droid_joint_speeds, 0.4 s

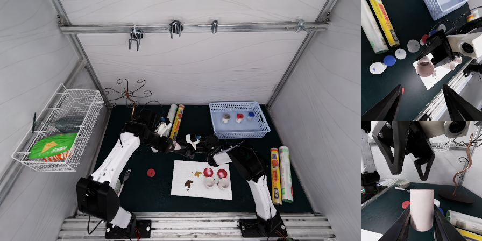R joints 32 131 64 78 -61 6, 342 87 142, -6 99 10, 100 6 6, 36. L joints -17 90 85 -63 25 8, 319 133 200, 18 -50 -85, -53 -78 35, 79. Camera -83 62 905, 62 0 -78, -1 -100 -1

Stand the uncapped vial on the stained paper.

[0.00, 0.00, 0.00, 0.00, 0.00, 0.00, 0.76, -0.09, 0.05, -0.21, 0.30, -0.04, -0.09, 0.16]
